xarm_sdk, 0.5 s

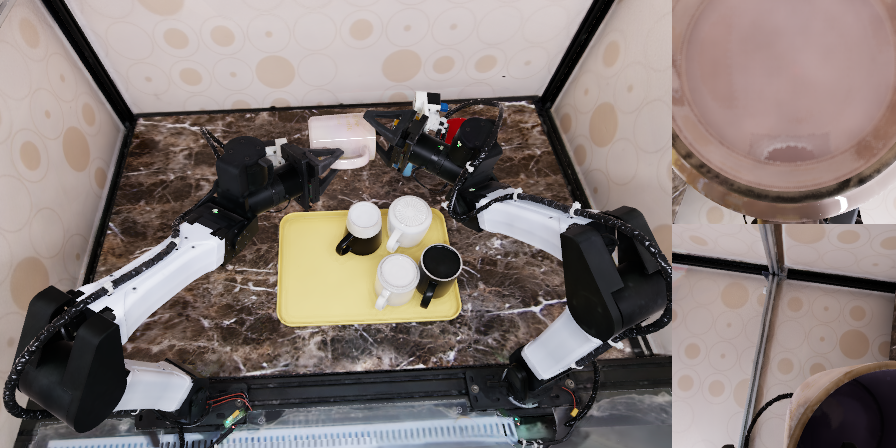R 407 -46 293, 54 83 11, 15 3 -99, 46. L 349 19 273, 56 -81 -18, 30 -1 95, 17. Camera -111 33 837, 51 -1 -86, -5 -100 -2
right.set_servo_cartesian([407.3, -46.1, 293.0, -83.8, -6.3, -33.7])
right.set_gripper_position(415)
left.set_servo_cartesian([349.0, 18.9, 272.5, 100.9, 13.6, 37.0])
left.set_gripper_position(157)

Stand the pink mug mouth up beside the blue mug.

right.set_servo_cartesian([413.1, -46.3, 285.7, -84.5, -6.4, -34.6])
right.set_gripper_position(421)
left.set_servo_cartesian([349.0, 18.9, 272.6, 100.9, 13.6, 37.0])
left.set_gripper_position(0)
